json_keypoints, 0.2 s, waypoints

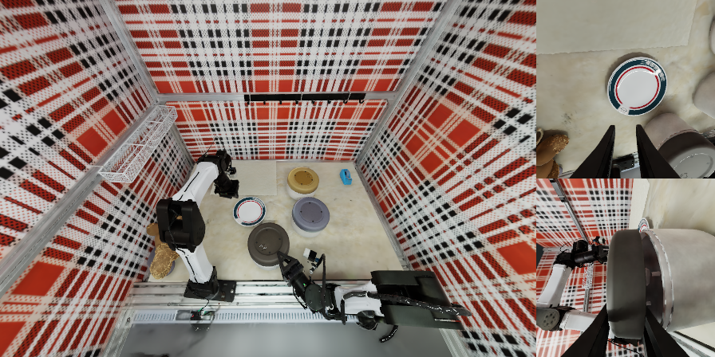R 116 34 126, 73 67 -13, -10 -7 -99, 36. L 361 267 148, 6 -20 -98, -1 -98 20, 29. Camera -49 62 796, 64 6 -77, 8 -100 -1
{"right": {"points": [27.7, -45.7, 141.3, 118.6, 36.5, 153.8, 112.8, 32.4, 98.5]}, "left": {"points": [354.1, 290.5, 265.8, 360.8, 243.1, 153.1, 361.4, 291.0, 143.6]}}

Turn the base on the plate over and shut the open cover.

{"right": {"points": [20.9, -51.9, 137.4, 114.0, 29.2, 157.6, 106.6, 24.3, 87.4]}, "left": {"points": [354.1, 290.5, 265.9, 360.9, 242.5, 153.3, 361.4, 291.6, 143.5]}}
